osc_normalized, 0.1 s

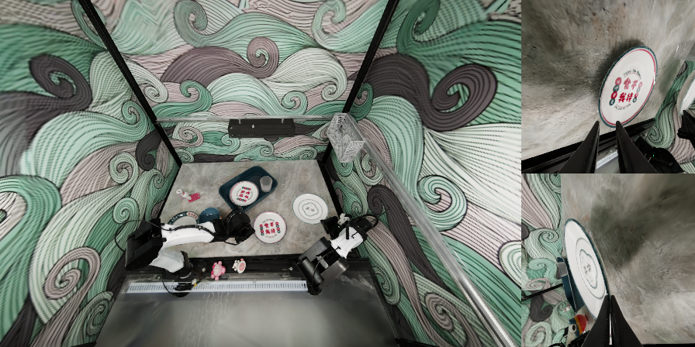R 197 -393 110, 69 26 -68, -58 -37 -73, 4. L 161 -17 69, 25 -52 -82, 37 -73 57, 24. Camera -135 -70 894, 65 0 -76, -1 -100 -1

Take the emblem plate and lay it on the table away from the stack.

[0.001, -0.001, 0.003, -0.003, -0.002, -0.006, 1.00, 0.000, 0.000, 0.000, 0.000, 0.000, 0.000, 0.50]
